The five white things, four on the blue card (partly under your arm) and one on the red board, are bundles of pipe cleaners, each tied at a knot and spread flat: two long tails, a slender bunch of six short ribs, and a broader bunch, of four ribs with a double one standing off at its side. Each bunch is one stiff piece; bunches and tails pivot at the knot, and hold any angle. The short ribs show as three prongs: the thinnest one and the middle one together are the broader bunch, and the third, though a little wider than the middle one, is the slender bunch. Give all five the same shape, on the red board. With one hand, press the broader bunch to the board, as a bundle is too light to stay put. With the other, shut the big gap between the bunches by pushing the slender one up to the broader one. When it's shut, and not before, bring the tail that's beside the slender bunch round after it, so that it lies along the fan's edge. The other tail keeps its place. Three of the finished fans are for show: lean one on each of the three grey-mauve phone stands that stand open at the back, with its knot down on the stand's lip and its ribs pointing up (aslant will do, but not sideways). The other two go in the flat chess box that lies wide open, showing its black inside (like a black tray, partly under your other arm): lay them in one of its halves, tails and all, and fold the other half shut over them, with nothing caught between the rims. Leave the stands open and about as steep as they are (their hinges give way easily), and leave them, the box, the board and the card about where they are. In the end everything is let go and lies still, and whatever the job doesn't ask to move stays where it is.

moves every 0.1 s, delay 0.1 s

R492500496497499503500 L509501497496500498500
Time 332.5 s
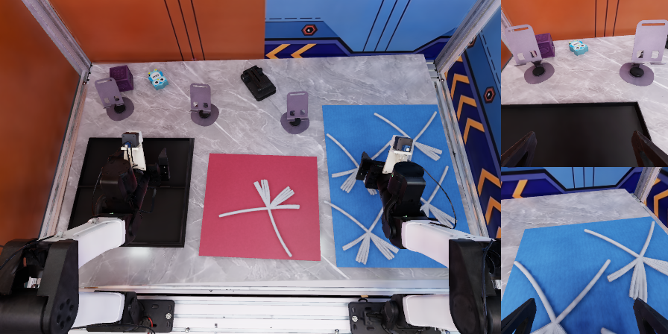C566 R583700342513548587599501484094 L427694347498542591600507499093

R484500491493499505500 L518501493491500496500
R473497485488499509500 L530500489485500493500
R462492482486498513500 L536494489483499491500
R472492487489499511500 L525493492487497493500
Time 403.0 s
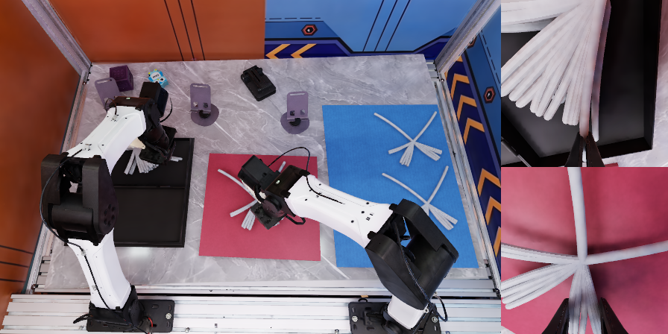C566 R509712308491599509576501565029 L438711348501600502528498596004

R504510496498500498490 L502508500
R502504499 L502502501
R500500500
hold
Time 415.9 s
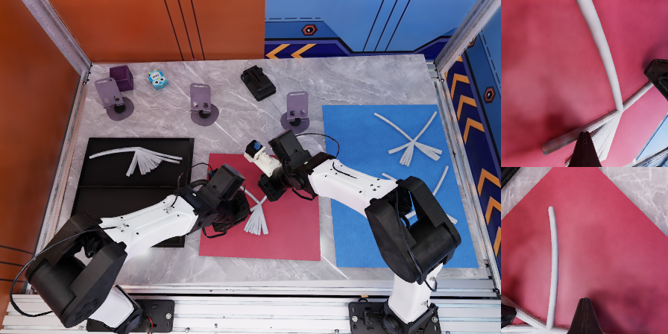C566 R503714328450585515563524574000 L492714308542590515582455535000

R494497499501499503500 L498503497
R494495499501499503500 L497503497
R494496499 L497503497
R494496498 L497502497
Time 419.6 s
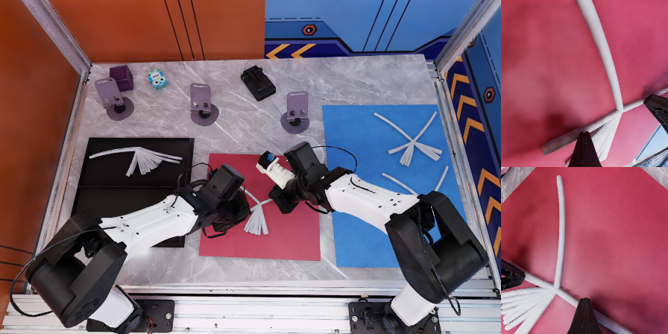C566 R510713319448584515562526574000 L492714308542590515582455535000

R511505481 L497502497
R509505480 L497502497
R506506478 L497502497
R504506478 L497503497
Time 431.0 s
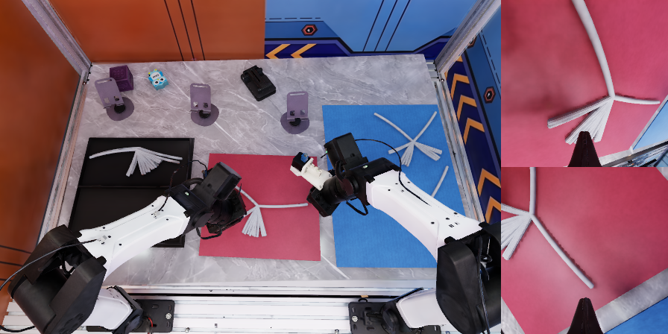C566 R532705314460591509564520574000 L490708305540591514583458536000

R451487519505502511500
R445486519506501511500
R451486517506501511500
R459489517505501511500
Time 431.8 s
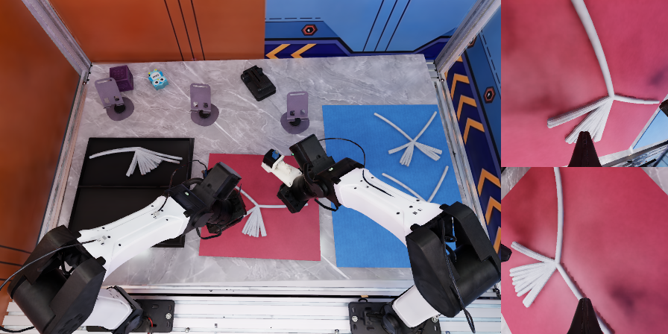C566 R514707318454588511562524575000 L490708305540591514583458536000

R477490514505501508500
R480493512504501508500
R481496511504500507500
R482498509504500506500
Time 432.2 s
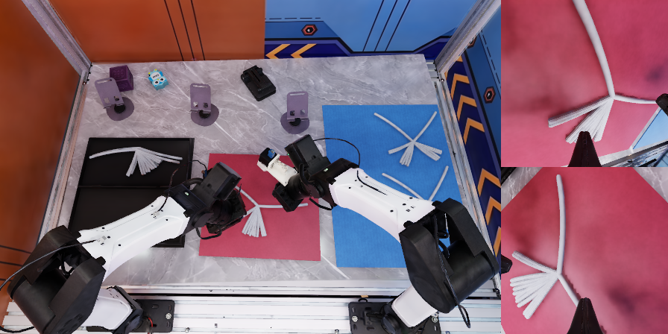C566 R512707319452587512562524575000 L490708305540591514583458536000

R483499508503500506500
R485498507503500506500
R486497506503500506500
R487496505503500505500
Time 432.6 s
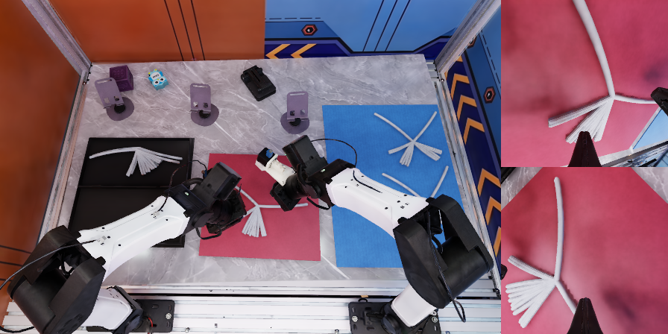C566 R510709320451586513562524575000 L490708305540591514583458536000

R488495504502500505500
R488495504502499505500
R488495504502499505500
R490495503502499504500
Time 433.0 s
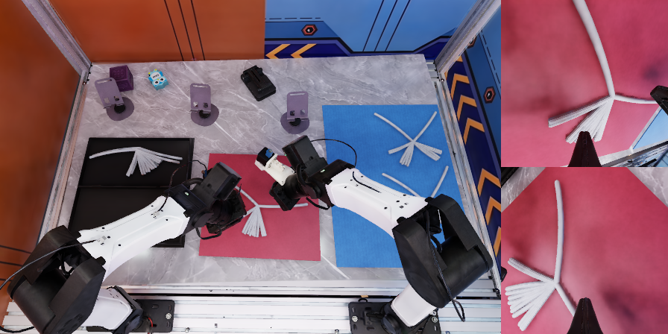C566 R510709321450586514562524575000 L490708305540591514583458536000

R492496503501500503500
R495497502
R498498502
R499498502
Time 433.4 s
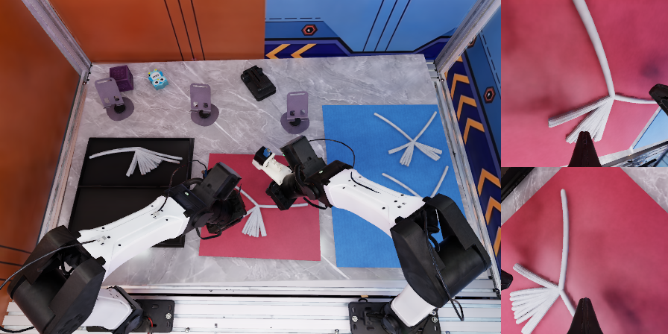C566 R508708321448584514561525576000 L490708305540591514583458536000

R500498502
R500498501
R500498501
R500498502
R500498502
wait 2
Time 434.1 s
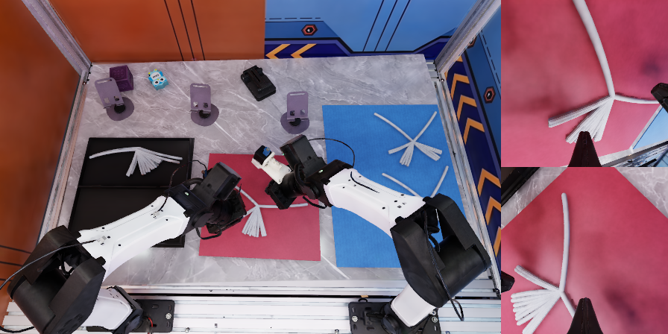C566 R507708321447584515560525576000 L490708305540591514583458536000

R501501499
R501501499
hold
R501507498 L500506500
R501511497 L501511500
R501514497 L501514500
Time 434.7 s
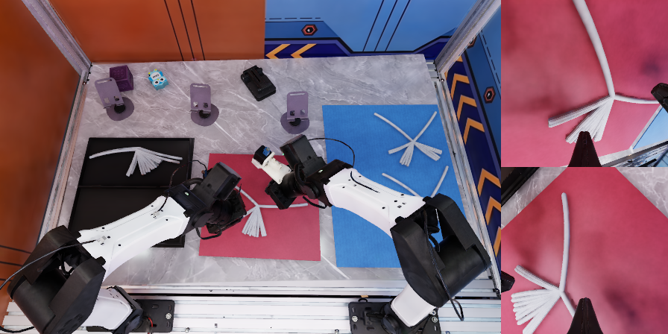C566 R507708321447584514561525576000 L490708305540591514583458536000

R501516496 L501516499
R501516496 L501517500
R501514496 L501518500
R500513497 L501518500
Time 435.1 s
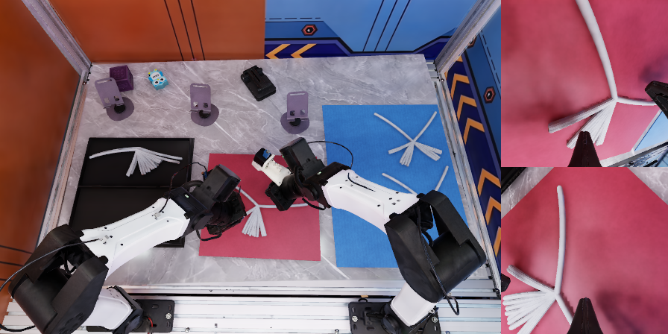C566 R507711321448584514561525575000 L490710305541590515583457536000

R500513497 L501518499
R500513497 L500517499
R501510496 L500514499
R501507496 L500512499
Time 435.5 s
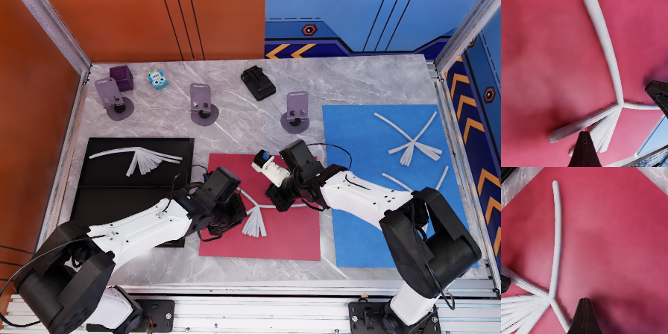C566 R507714321447584514561525575000 L490712305541590515583457536000

R501505497 L500510499
R501505496 L499511499
R501505496 L499511498
R501505496 L499511498
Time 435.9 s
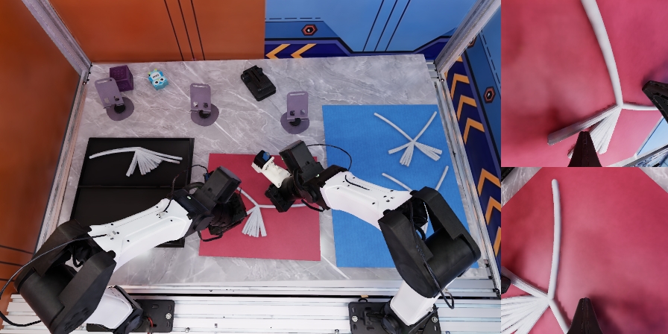C566 R507714321447584514560525576000 L490713306541590515582456536000

R501503498 L499509498
L499505499
L499504499
L498504498
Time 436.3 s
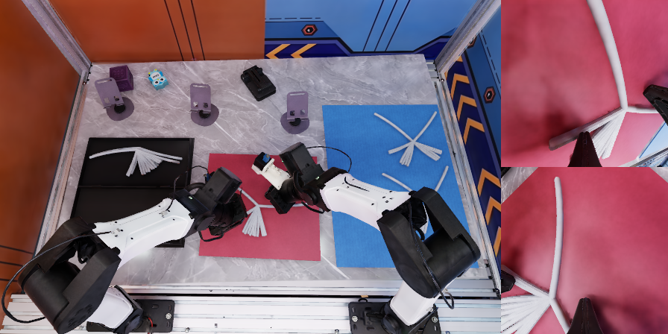C566 R507715320447583515560525576000 L490714306541590515583457536000

L498504498
L498504498
L498504498
L498504497
L498504497
L498504497
L498504497
R504499496 L498504497
R507497493 L498504497
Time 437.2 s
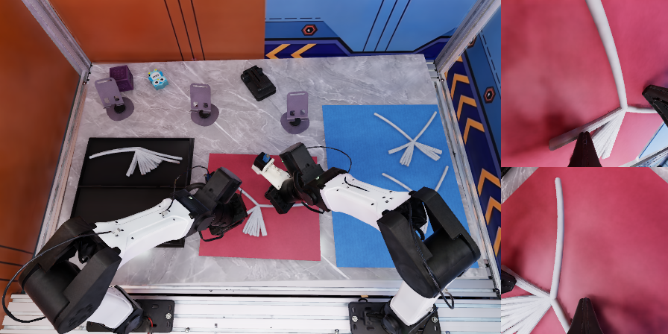C566 R507715321447583515560525576000 L490714306541590515583456536000

R510497489 L498504497
R512498485 L498504498
R512498484 L498504498
R511498483 L498504498
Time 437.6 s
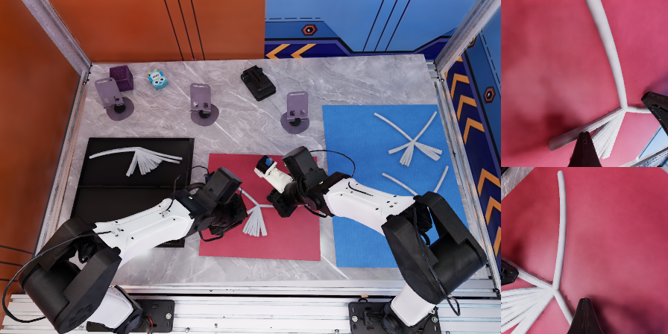C566 R509715318447583516560525576000 L490714306541590515582456536000

R510498483 L498504497
R509499481 L498504497
R506499481 L498504497
R505499480 L497504497
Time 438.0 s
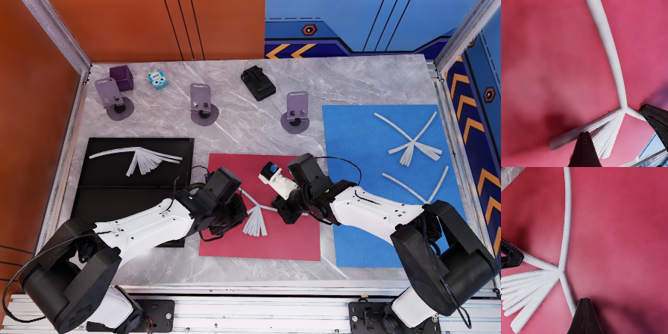C566 R511715314447583516561524576000 L490714306541590515582456536000

R503499479 L497504497
R502499478 L497504497
R501499479 L498504497
R500499479 L498504497
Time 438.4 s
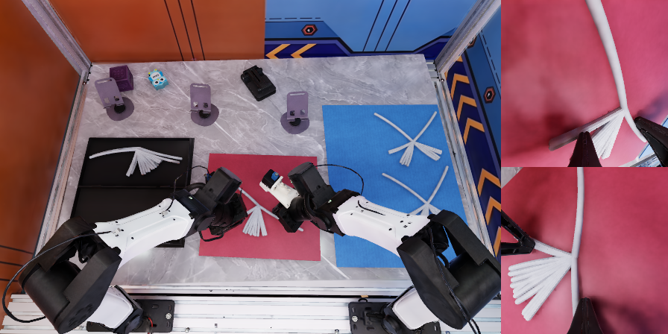C566 R512715309447583516560524576000 L490714306541590515582456536000

R498498480 L498504497
R497498480 L497504497
R496498480 L497504497
R495498481 L498504497
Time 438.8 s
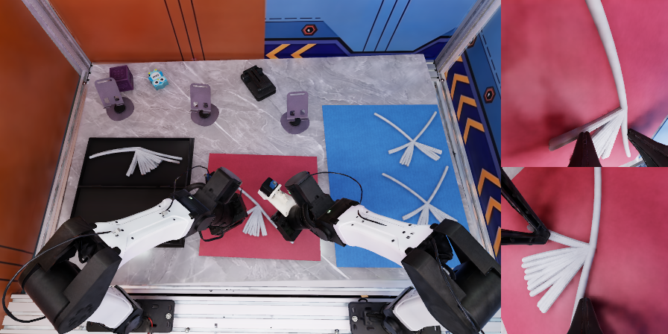C566 R511715304447583516560523576000 L490714306541590515582456536000

R494498482 L498504497
R494498483 L498504497
R496498488 L497504497
R499498492 L497504497
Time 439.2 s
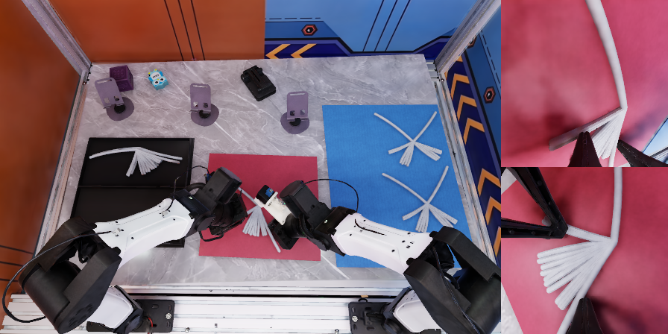C566 R509715299448584516561523576000 L490714306542590515582456536000

R502496497 L497504497
R504494501 L498504497
R504493501 L498504497
R506486504 L497504497
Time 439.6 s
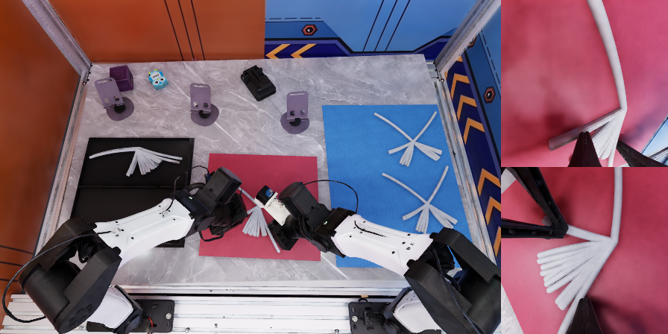C566 R509715299448584517561523575000 L490714306542590515582456535000

R507479507 L497504497
R505480508 L497504497
R499480507501497503500 L498504497
R494481506502497504500 L498504497
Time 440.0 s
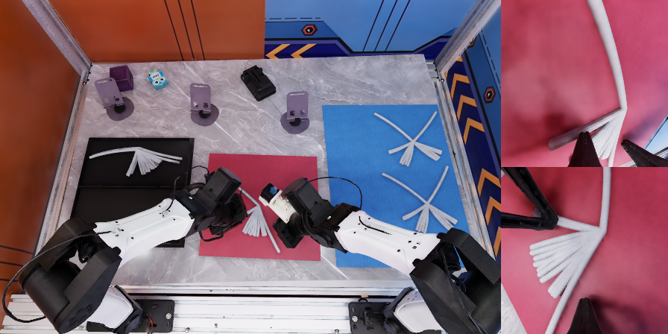C566 R512714299451586514563524574000 L490714306542590515582456535000

R493482506503497505500 L498504496
R492481508503498505500 L497504497
R491480509504498506500 L497503497
R491482508504498505500 L497504497
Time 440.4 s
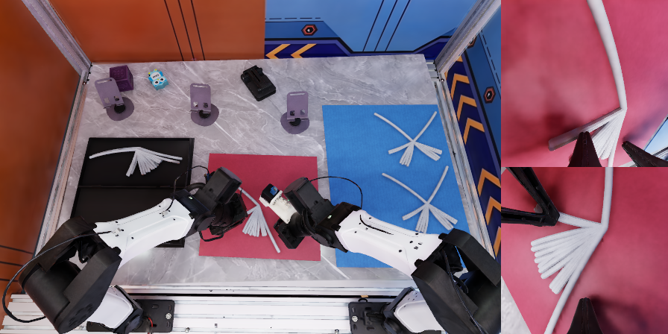C566 R512713299451586513562525574000 L491714306542590515582456535000

R494489505503498503500 L498504497
R498496502 L498504497
L497504497
L497504497
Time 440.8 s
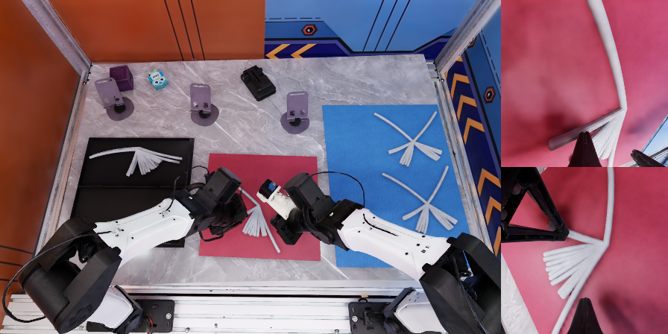C566 R510710301447584514560524576000 L491714306542590515582456535000

L497504497
L498504496
R503492500 L499497498500500500500
R506483500 L500491500501500499500
R518476501499501499500 L501485501503500497500
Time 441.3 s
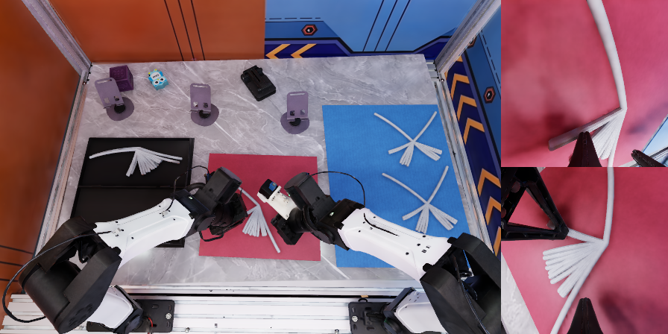C566 R511709301448584514560524576000 L491714306542590515582456535000

R528473501499501498500 L503478502504500496500
R533479498498501496500 L504475502505500495500
R539491494496500494500 L504471503503500498500
R543500492495499492500 L504469502501499502500
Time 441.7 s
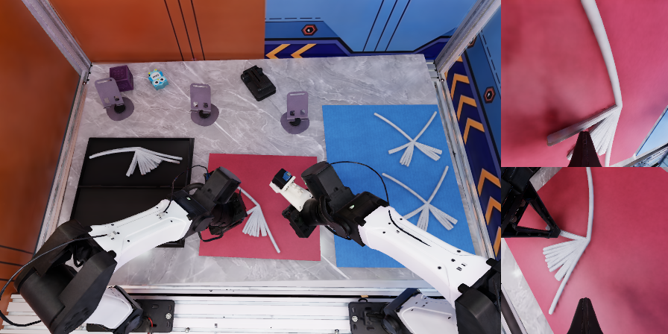C566 R518699304448584518562523575000 L491712306543589516582454535000

R547505493495499491500 L505468501499499506500
R534506492496498493500 L506470503500499504500
R533506491496498494514 L510476496498498507500
R536506491496498494506 L511484488496497511500
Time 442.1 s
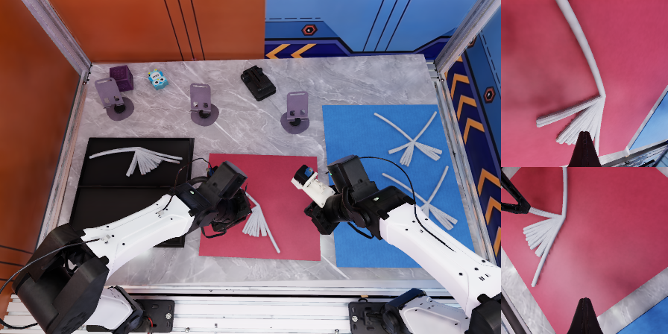C566 R532699304455588517566520573002 L492706306539591515584459536000

R543506491496499493500 L518485483494497514500
R533506491496498494500 L512488488496496511500
R532507489496497494506 L509491488495495513500
R536507489495497494506 L509492485494494515500
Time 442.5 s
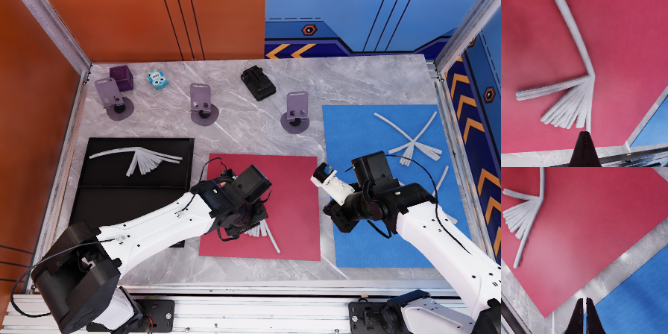C566 R543698305459590517568518571004 L499704301530595510588469537000

R544506492495499493505 L517491483494494516500
R532504492496499495500 L513491485496496512500
R530503492497497494506 L508493484495495513514
R534502493497497494506 L506494485494494515510
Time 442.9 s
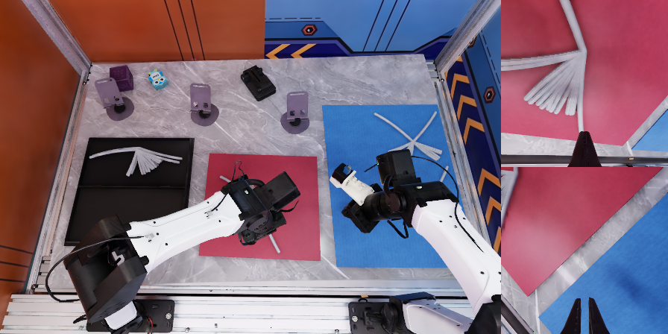C566 R555700304463592515571517569009 L506704296518598505590481540001

R543502495497498492500 L511495485494494517507
R534503495497498493500 L507494486496496513500
R532505493496497493506 L499498488497497510521
R536507492494497493506 L492501493498497507521
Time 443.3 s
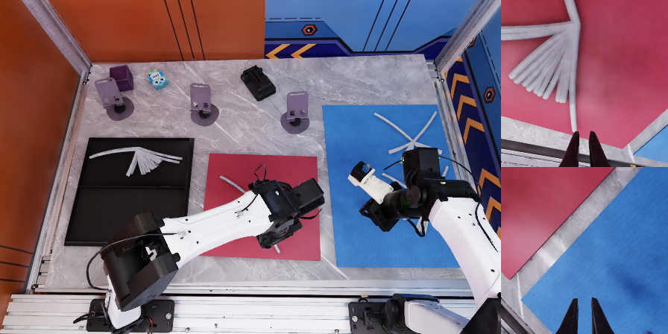C566 R566698305468593517572513568014 L512706292506600500590494543015

R544507493493499492500 L495505497500498505512
R533507493494499493500 L497503499500498504500
R531507491494497494506 L497499500501499503500
R534507491493497494506 L497496501
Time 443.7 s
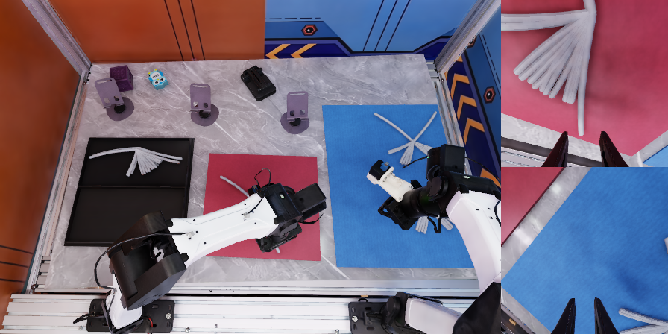C566 R578698306473595517574509567019 L511708291502600498589499545031

R543507493493499493500 L498494502
R533507493494499494500 L498494501
R531507492494498494506 L498494501
R534507491493498494506 L498494501
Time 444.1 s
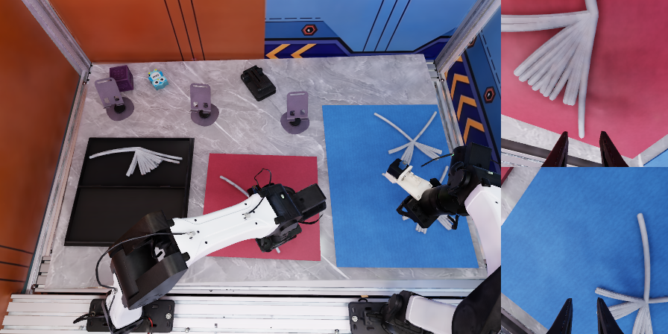C566 R590698306479596516576505565025 L510709291501600499589499545031

R541506492492499494500 L499494500
R532506492493499495500 L500494500
R530507491493498495505 L500496500
R532508490492498495505 L500497500
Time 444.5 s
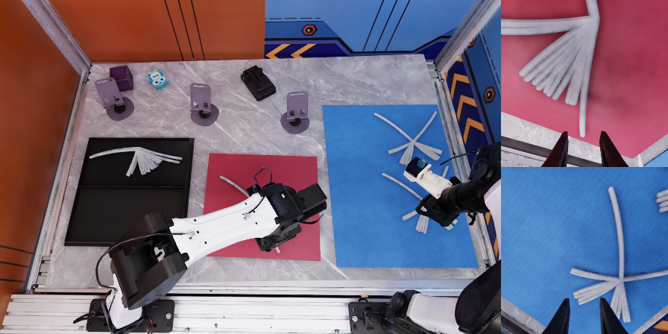C566 R602698307485598515577502564030 L510708291500600500589500545031

R539508492492499495500
R531507492492500496500
R525509491493499496506 L501498500
R521510490493499497506 L501498500
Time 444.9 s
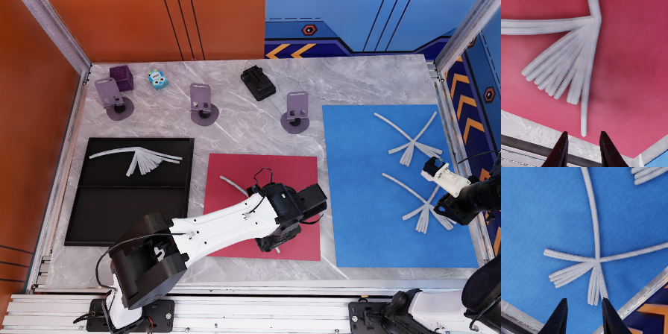C566 R614698307491599514578498563034 L510708291499600499589501545031

R521511491493499497500 L501498500
R521511492493500498500 L501498500
R518510493494500498500 L501498500
R511510494494499499500 L501498500
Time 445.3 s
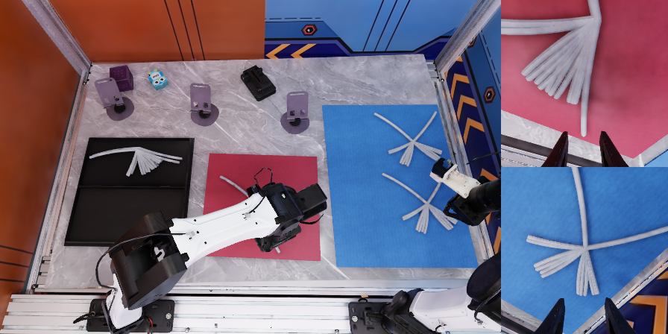C566 R621699307494599512578497563038 L510708291499600499589501545031

R506512493494499499512
R502514494494499500512
R501517493495500501506
R501518493495500501500
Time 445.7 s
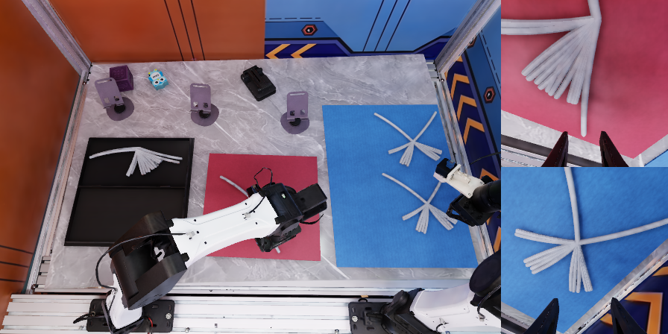C566 R623700307496599511577496564050 L510708291499600499589501545031

R501520492495500501500
R499520490494500502500
R496519489493500502500
R495517488493500503500
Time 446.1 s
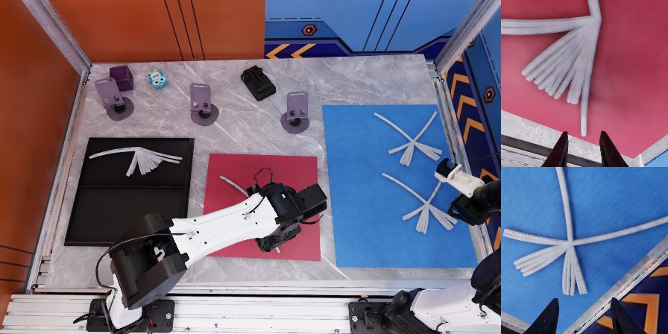C566 R624701308497599512577495563050 L510708291499600499589501545031

R495515488493500503500
R494515488493500503500
R494514488493500503500
R494514488493500503500
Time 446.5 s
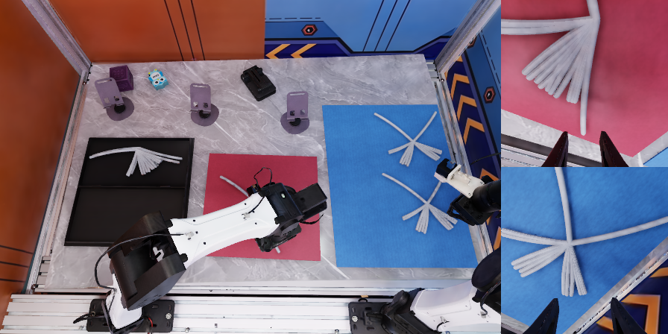C566 R624702308497599512577495564050 L510707291500600500589500545031

R495512489494500502500
R496508492496500501500
R498503496
hold
